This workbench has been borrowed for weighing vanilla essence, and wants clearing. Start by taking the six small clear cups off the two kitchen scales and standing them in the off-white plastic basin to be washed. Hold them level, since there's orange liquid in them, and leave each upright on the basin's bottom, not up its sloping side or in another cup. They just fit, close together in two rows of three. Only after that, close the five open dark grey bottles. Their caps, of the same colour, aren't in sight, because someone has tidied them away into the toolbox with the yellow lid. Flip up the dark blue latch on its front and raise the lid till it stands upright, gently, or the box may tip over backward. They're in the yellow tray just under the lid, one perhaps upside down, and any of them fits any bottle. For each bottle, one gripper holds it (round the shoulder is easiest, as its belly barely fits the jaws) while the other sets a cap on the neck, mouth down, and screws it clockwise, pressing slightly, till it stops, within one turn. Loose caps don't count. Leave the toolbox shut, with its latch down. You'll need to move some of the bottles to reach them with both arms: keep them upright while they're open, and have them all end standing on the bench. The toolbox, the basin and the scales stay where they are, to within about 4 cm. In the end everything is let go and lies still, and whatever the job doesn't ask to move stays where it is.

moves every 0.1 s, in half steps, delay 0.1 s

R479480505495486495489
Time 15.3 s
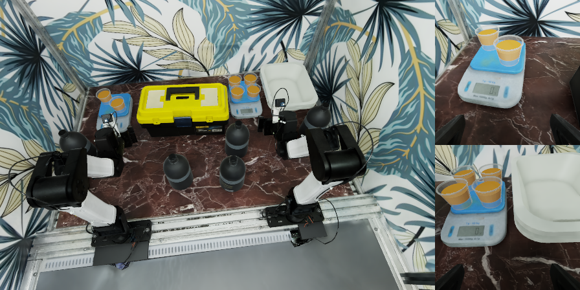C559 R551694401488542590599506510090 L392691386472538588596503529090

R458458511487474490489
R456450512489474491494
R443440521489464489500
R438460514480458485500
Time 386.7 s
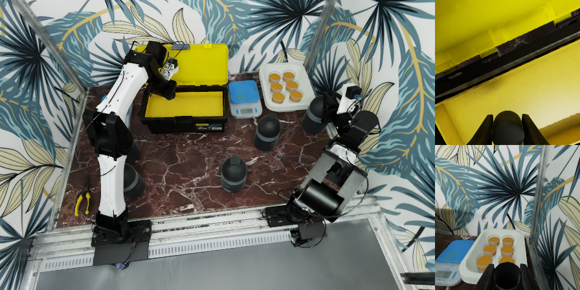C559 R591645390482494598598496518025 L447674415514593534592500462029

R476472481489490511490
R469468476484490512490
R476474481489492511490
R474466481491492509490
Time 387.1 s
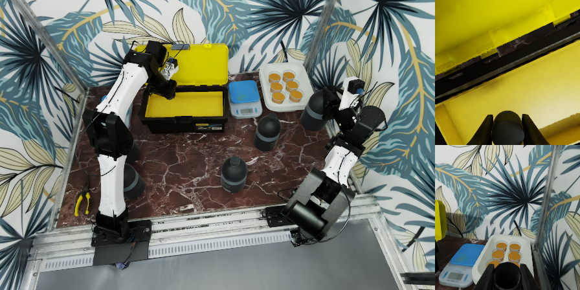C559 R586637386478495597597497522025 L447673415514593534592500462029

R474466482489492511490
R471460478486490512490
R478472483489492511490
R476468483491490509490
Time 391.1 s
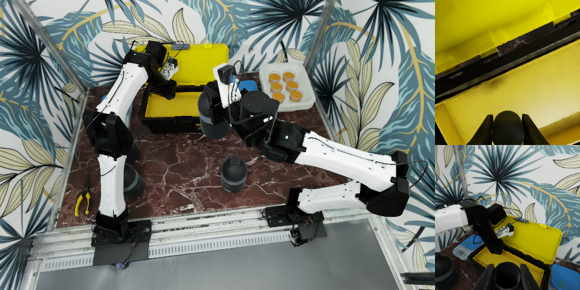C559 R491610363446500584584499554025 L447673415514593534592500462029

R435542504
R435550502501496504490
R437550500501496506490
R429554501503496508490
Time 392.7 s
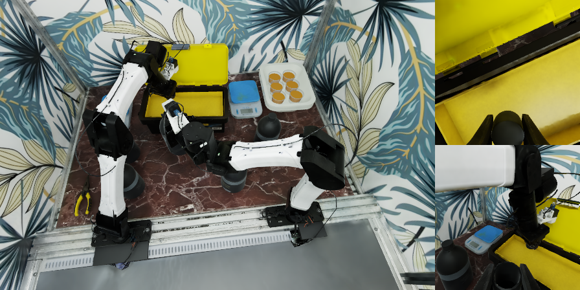C559 R457641364440503580580497561025 L447673415514593534592500462029

R441524492502494512490
R439524492502492512490 L482486482500494500490
R437520492502492516490 L468474466502490500490
R424522494504492519490 L454462448504486499490
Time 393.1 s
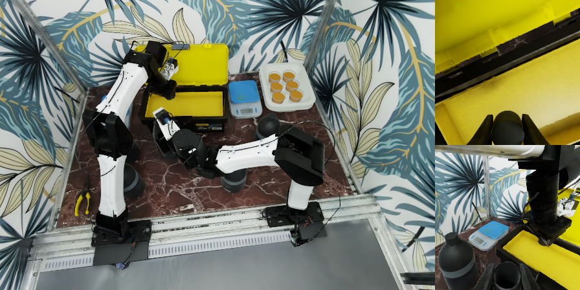C559 R447650365438504578578496563025 L446674413514594532592500462029

R441516490502492516490 L462460465506488497490
R441528488502492512490 L458456468510486497490
R439532488502492512490 L456464466508484497490
R433534491502492514490 L454476452504484499490
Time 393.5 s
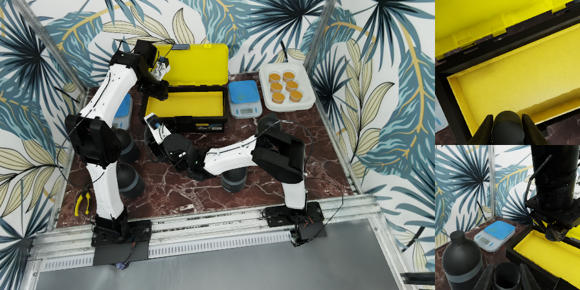C559 R438657365435503576576497565025 L440666406513592537594500467029

R451536490502494512490 L448464449506482499490
R471534488500494512490 L448458451508482499490
R485524488500496512490 L452462453506484499490
R489508491502496514490 L466478467504488499490
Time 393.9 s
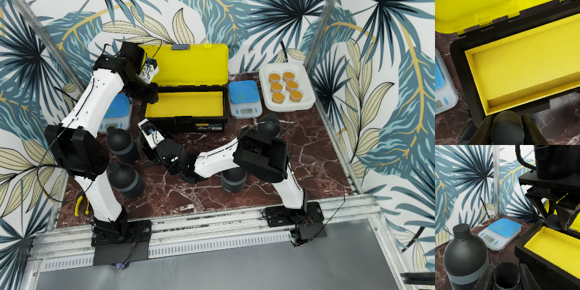C559 R433664365434503575575497566025 L433658397511591541597500474029

R491508491502498512490 L471490472500490500490
R493514491501498510490 L473500472498490500490
R493520491501498508490 L472500470498490500490
R495522491499498508490 L472498470498490500490
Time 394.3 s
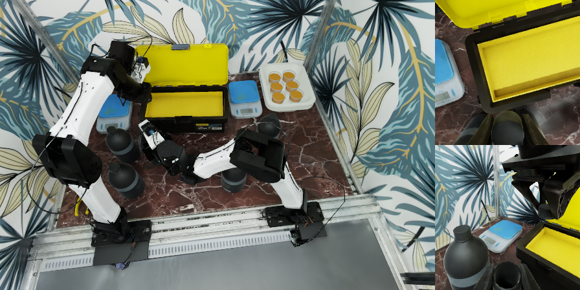C559 R433664365434501575575498566025 L430655394510590543597500477029

R495522489499498506490 L477494475500492500490
R497520490499498506490 L481498479498492500490
R497520492499498506490 L482504480496492501490
R497522492499498506490 L481506479496492501490
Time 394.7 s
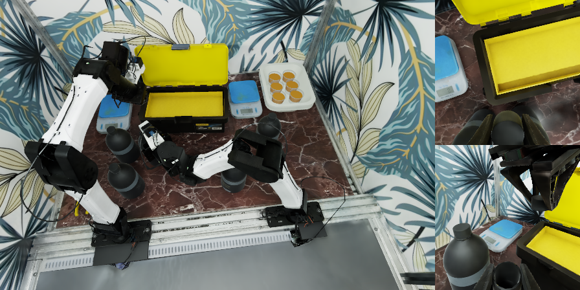C559 R432665365434500575575498566025 L428653392510589545598500479029

R497526490 L481506477496494501490
R497526490 L481506479496494499490
R499522492 L486506484496494499490
R499520490 L489510489
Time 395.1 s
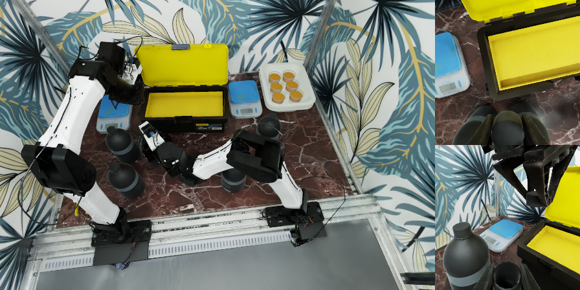C559 R432666365434500575575499566025 L426651390509589545598500481029

R499518490 L493514491
R499520490 L493514491
R499520490 L493512491
R499520490 L495510493
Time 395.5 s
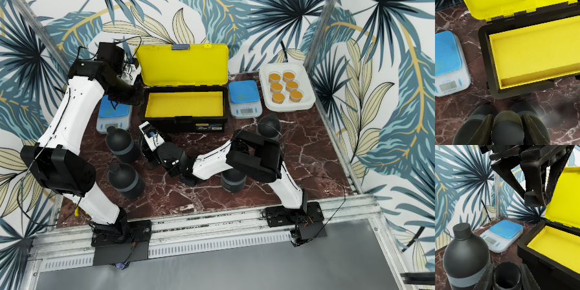C559 R432667365434499575575500566025 L425652389508589544598499482029

R501516492 L497504496
R501510494
R501510496
R498510498
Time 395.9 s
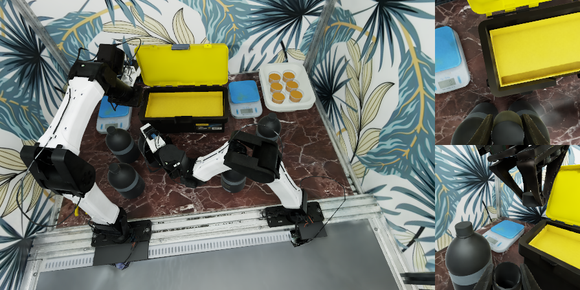C559 R432667364434498575575501566025 L425653388508590543599499483029

R498510498
R498510498
R498510498
R498510498
R498508498
R498508498
R498508500
R500508500
R498508498
R498508500500498498540
R500508500500498498540
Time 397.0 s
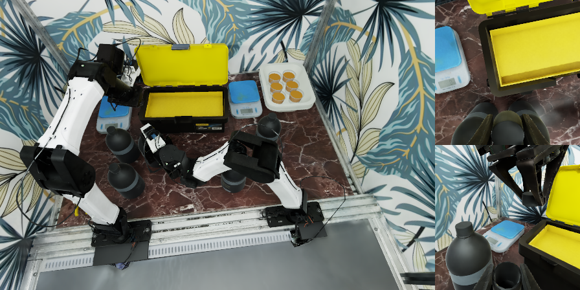C559 R432667364434497575575502566030 L425653388508590543599499483029

R500514500499500494540
R501532504498502486527
R501536506496502483521
R501536506496502483508
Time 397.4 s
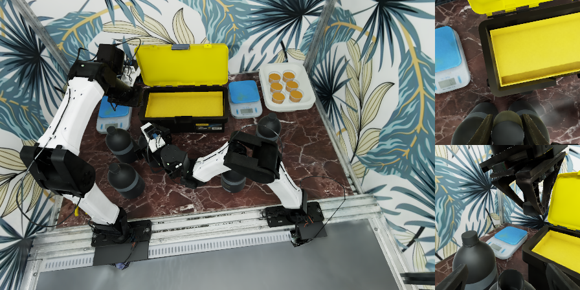C559 R432664363433493574574505567089 L425653388508590543599499483029

R501532506498502484500
R501526506498502488500
R503518506499502492500
R504520503506502501500 L508490473498506502490
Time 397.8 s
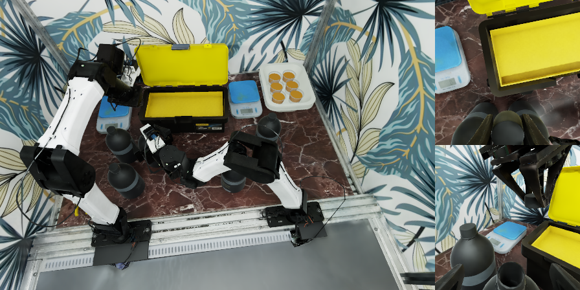C559 R431667363433497574574502567089 L425653388508590543599499483029

R506522499511502508500 L513480445496510501490
R507526495517500512500 L520470422494514501490
R508530499518502514500 L522478408494516503490
R508522501520502519500 L527494405492520503490
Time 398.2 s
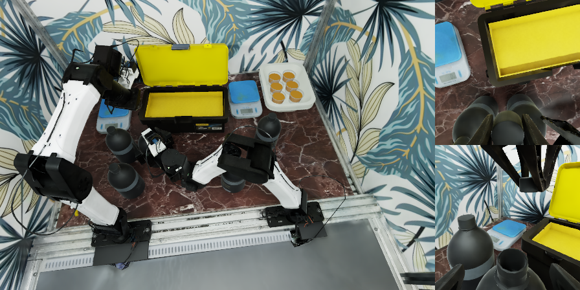C559 R431672363433494574574500567089 L425650382509590543598499481029

R508514503519502523500 L522514408487518504490
R510498503516502520500 L516516438490514503490
R505488505512500518500 L514520453490512503490
R501484504508500515500 L513524461492510501490
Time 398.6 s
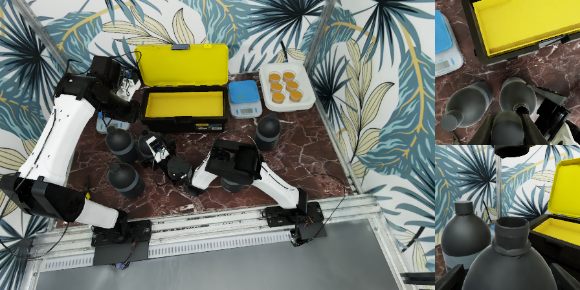C559 R432680363434487574575499566089 L428649369510591540597500475029

R497488504506498513500 L513526461492510501490
R496494503505498509500 L513520465496510501490
R496496503505498507500 L514510474498510500490
R496500503503498506500 L513508479498510500490
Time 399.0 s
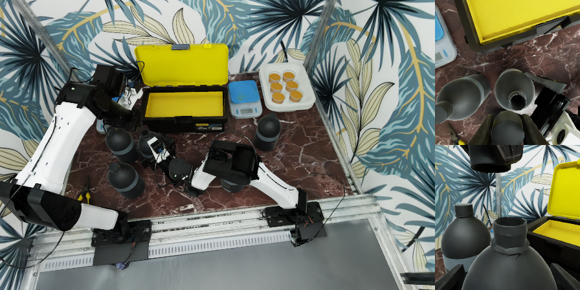C559 R432679364435484574575500566089 L429653363511593536596500472029

R496500503503498506500 L512508485500508500490
R496502501503498504500 L512510485498508500490
R494504501 L512512485498508500490
R494504501 L512508487500508500490
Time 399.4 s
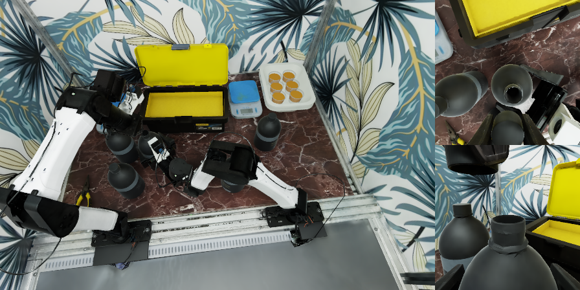C559 R432680364435482574575501566089 L429655360511593535596500470029

R496504501 L511506491500506500490
R496502501 L510502497500506500490
L508500501
R496498499 L508500503
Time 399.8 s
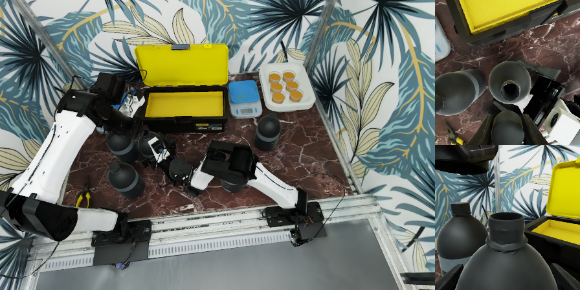C559 R432681365435482574575500566089 L430656358511593535595500470029

R496500499 L508500503
R496500499 L508500503
R496500497 L506500503
R494500497 L506500503
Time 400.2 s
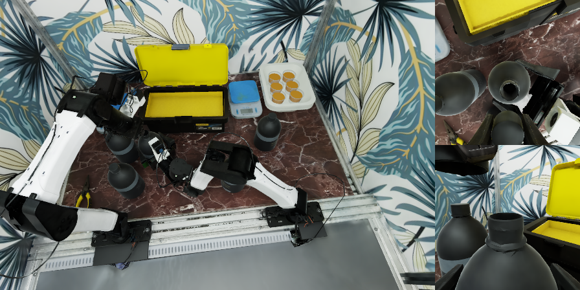C559 R432681365436481574575501566089 L430656358512593534595500468029

R494500497 L504500503
R496500497 L504500503
hold
hold
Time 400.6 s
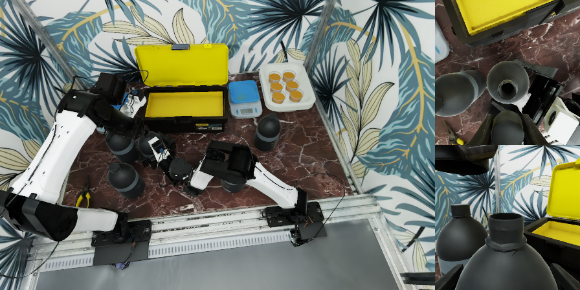C559 R431681365435481574575501566089 L431656358512593534595500468029

hold
hold
hold
hold
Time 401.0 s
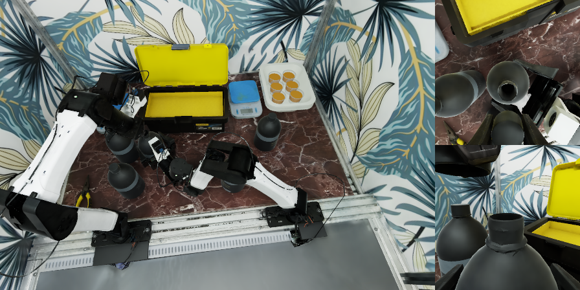C559 R431681365435480574575501566089 L431656358512593534595500468029

hold
R500500500500500500495
R500500500500500500495
R500500500500500500495
R500500500500500500506
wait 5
L504510515
L510520530
L509520527
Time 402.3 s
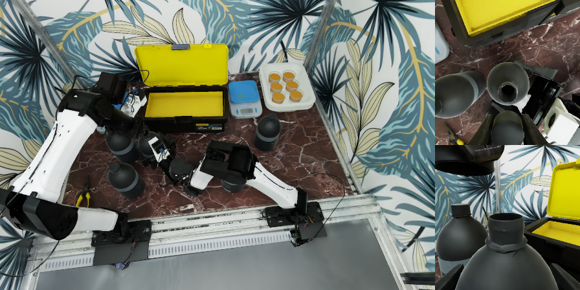C559 R431681365435481574575501566088 L431657360512593534595500467029

L509524527502498500490
L507522523
L506524519
L501534510
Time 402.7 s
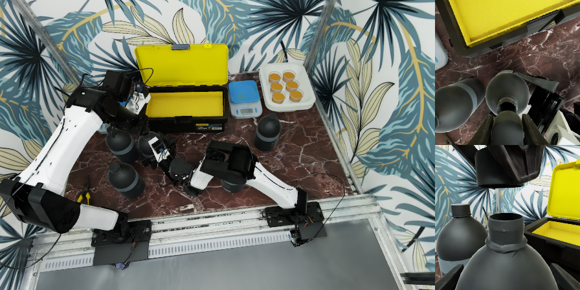C559 R431681365435481574575501566088 L433658364513592536594500467029

L498538502
L496534497
L497532496
L497530496
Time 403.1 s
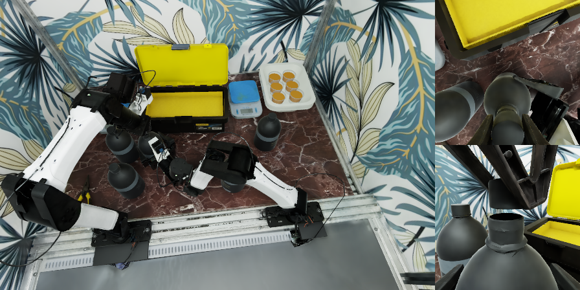C559 R431681365435481574575501566088 L433662365513593536594500467029

L497532496
L495524495
L496520497498512500490
L498514500500528498490
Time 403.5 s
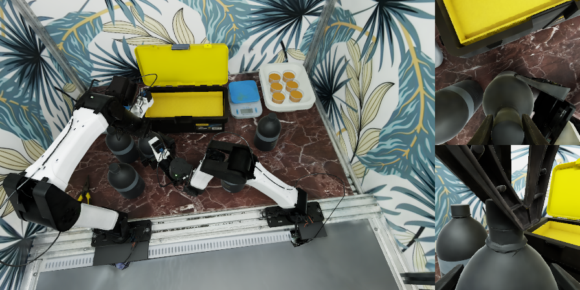C559 R431681365435481574575501566088 L433665365511593534594501467029

L500512498500544498490
L502512498500552498490
L502514498500558500490
L502516498500560502490
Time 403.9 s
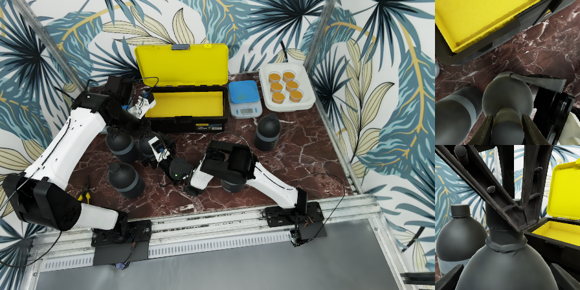C559 R431680365435480574575501566088 L433664365519593533587500451029

L503516496498560502490
L503516496497560504490
L503516496498544502490
L500514498498528502490
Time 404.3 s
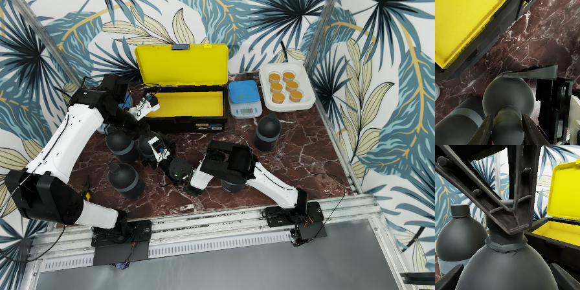C559 R431680365435480574575501566088 L434665364526593527571501429029

L500514498498514500490
L500512498498508498490
L500512498496504497490
L500512498
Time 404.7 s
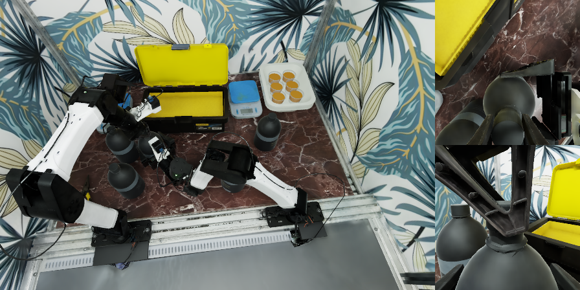C559 R431680365435480574575501566088 L434665364527593525564502423029

L500512498
L500512500
L500512500
L500510500
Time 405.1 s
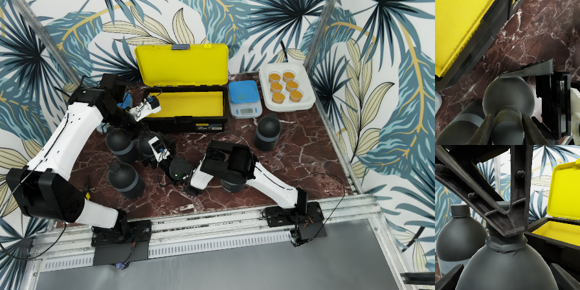C559 R431680365435480574575501566088 L434665364528593525564501423029

L500510498
L500510498
L500510500
L500510500498500502516
L500510498498500502516
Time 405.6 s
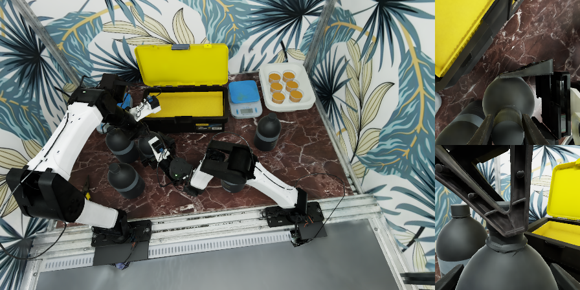C559 R431680365435480574575501566088 L434665364528593525564501423031

L500510498498500502513
L499498494
L499486496
L499486496
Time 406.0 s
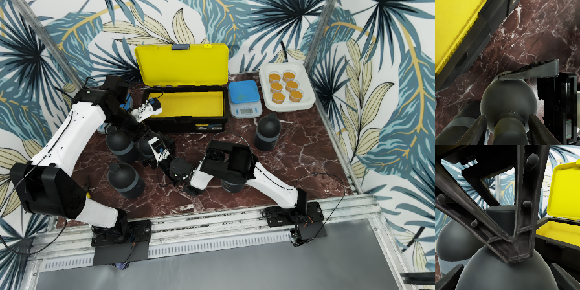C559 R431680365435480574575501566088 L434668364528593522564499423044

L499486496
L499486496
L499486496493492509500
L499488496481484520500
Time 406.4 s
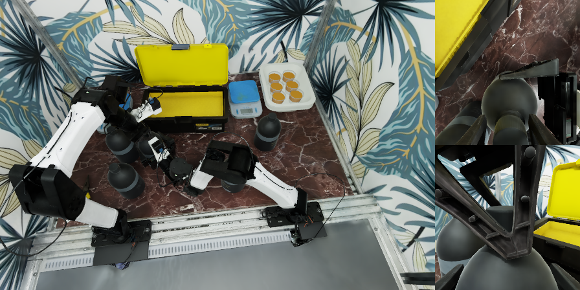C559 R431680365435480574575501566088 L434667364527593523564501423044

L499490496472476527500
L493504493464470532500
L484514486457466535500
L480514481455466536500
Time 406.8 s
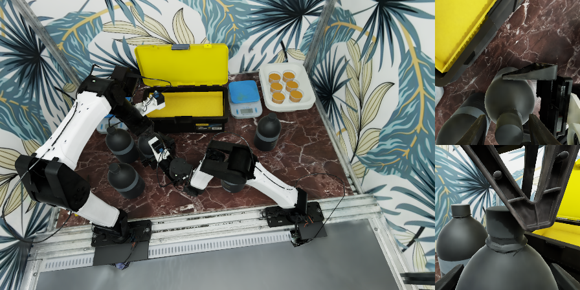C559 R431680365435480574575501566088 L435664366513598515571501430044

L481512479462428525500
L483512478472388512500
L485510478481358506500
L490508487488342502500
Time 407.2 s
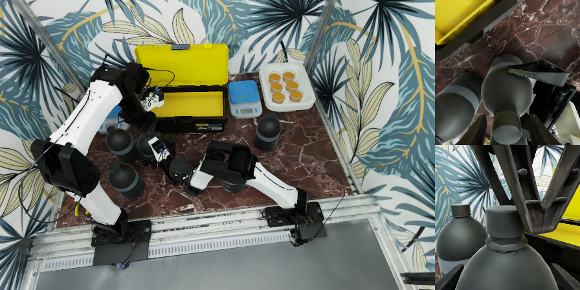C559 R431680365435480574575501566088 L434665365503600506590499456044

L493508493490336501500
L495508495492332501500
L497508496492330501500
L496508497492328501500
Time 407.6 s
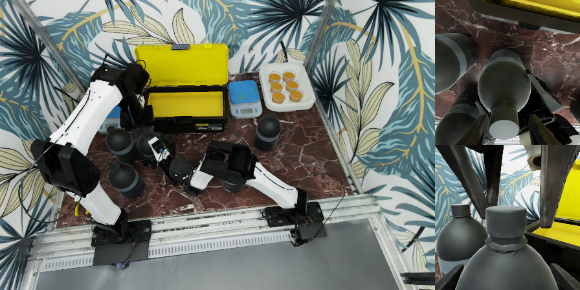C559 R431680365435480574575501566088 L432665364502600504592496540044

L496508497492328501500
L494508497490328501500
L494510497490328501500
L495510495490328501500
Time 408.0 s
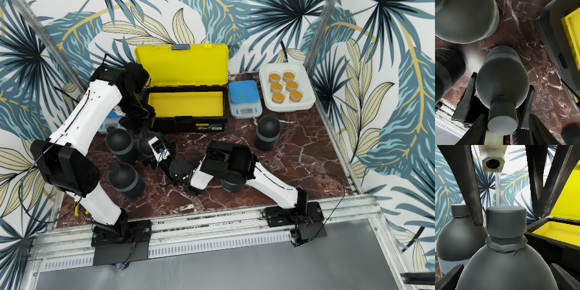C559 R431680365435480574575501566088 L432664364502600505534495594044

L495512495490374501500
L495512495490420503500
L495512495489458505500
L495512493489478505500
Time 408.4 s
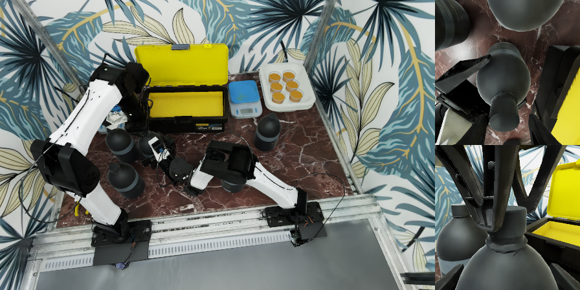C559 R431680365435480574575501566088 L432664363502600505485496599044

L495512495491488505500
L493512495489494505500
L495512493491496505500
L495508493493500505500
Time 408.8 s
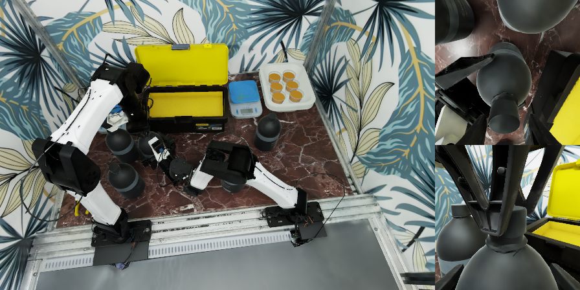C559 R431680365435480574575501566088 L432665363502600503481498598044

L495502493
L497500496
hold
hold
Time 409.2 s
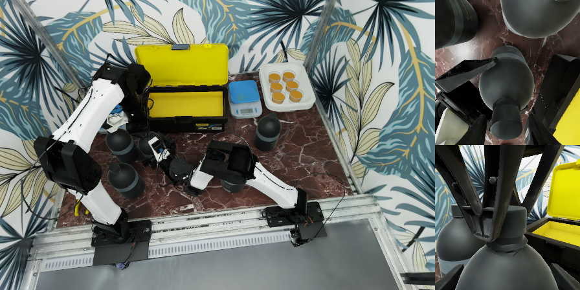C559 R431680365435480574575501566088 L431666362500600500480500598044

hold
hold
L496500499500500498495
L492500497500500498495
L494502497500500498490
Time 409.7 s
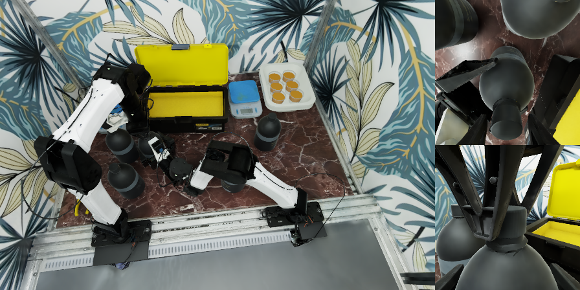C559 R431680365435480574575501566088 L431666362500600500480500598041

L496504497500500498490
L497506496500544500490
L496506497500590500490
L498506498500626500490
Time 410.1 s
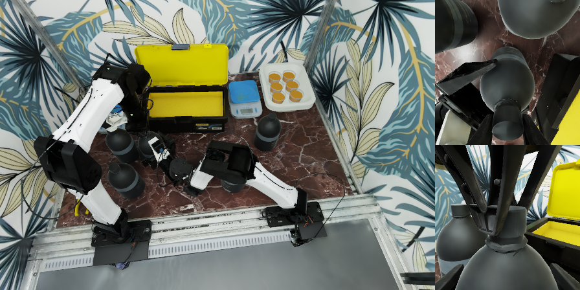C559 R431680365435480574575501566088 L430666362500600500494500600030

L498506500502644500490
L498508500502654500495
L498508500502658500495
L498508500502662500495
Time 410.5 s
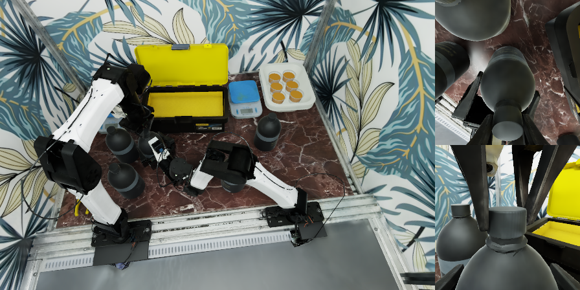C559 R431680365435480574575501566088 L431666363500600500560500580029

L498508500502662502505
L498506500502662500500
L498504500502662500500
L498504500504664501500
